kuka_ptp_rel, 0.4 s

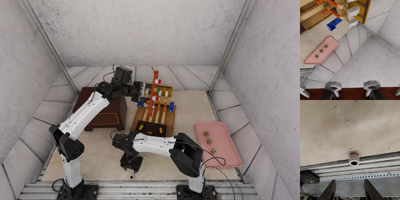R joints 66 107 80 -61 -19 82, 93 36 81, -30 14 -94, -29 -95 -5, 46. L joints -36 112 125 -47 25 -109, 392 -66 353, 36 -78 -51, 69 -14 71, 48. Camera -129 -73 881, 67 1 -74, 0 -100 -1

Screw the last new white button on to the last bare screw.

R: PTP_REL {A1 0.64, A2 1.57, A3 -0.52, A4 1.54, A5 0.44, A6 0.03}
R: GRIP(46.5)
L: GRIP(4.8)
